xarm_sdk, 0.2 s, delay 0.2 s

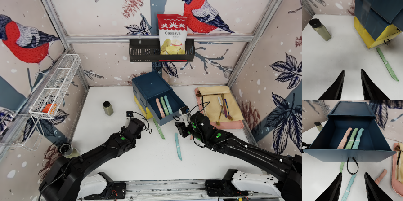R 286 -85 191, 73 39 -55, 48 -88 1, 52. L 295 181 125, 75 5 -66, 6 -100 -1, 36. Camera -133 85 883, 64 -2 -77, -2 -100 1
right.set_servo_cartesian([285.9, -84.5, 190.7, 178.9, -56.4, 29.4])
right.set_gripper_position(460)
left.set_servo_cartesian([295.3, 181.1, 125.1, -179.1, -49.1, 2.7])
left.set_gripper_position(316)

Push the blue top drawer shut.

right.set_servo_cartesian([288.4, -82.3, 194.6, 179.3, -58.9, 29.4])
right.set_gripper_position(464)
left.set_servo_cartesian([295.4, 181.1, 125.1, -179.2, -49.0, 2.7])
left.set_gripper_position(325)
